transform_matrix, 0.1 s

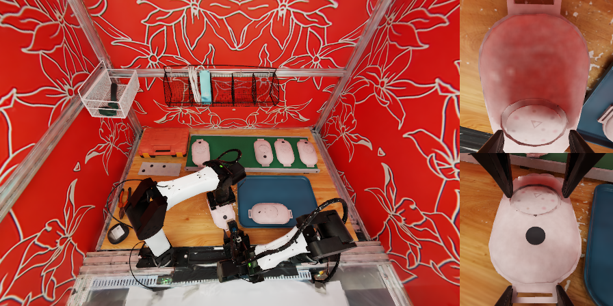R 85 38 55, 83 31 -46, 35 -94 0, 37. L 179 71 98, -1 0 -100, 35 -94 0, 59. Camera -150 61 856, 63 -4 -78, -3 -100 2
right matrix: 0.428 0.350 0.833 0.085 0.157 -0.937 0.313 0.038 0.890 -0.003 -0.456 0.055; gripper: 0.037
left matrix: 0.938 0.348 -0.009 0.179 0.348 -0.938 -0.002 0.071 -0.009 -0.001 -1.000 0.098; gripper: 0.059

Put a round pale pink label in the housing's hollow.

right gripper: 0.024
left matrix: 0.938 0.348 -0.004 0.179 0.348 -0.938 0.003 0.072 -0.003 -0.004 -1.000 0.098; gripper: 0.058
